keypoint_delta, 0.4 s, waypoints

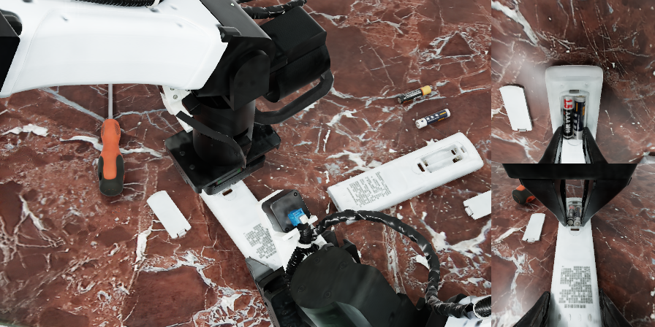R 30 681 274, -48 55 68, 83 2 56, 49. L -28 666 357, -5 100 2, 83 3 56, 19. Camera 700, 0 87 49, 100 0 0

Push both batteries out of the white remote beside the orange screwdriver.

R498500501537504522468502474 L534468521486497521494499525
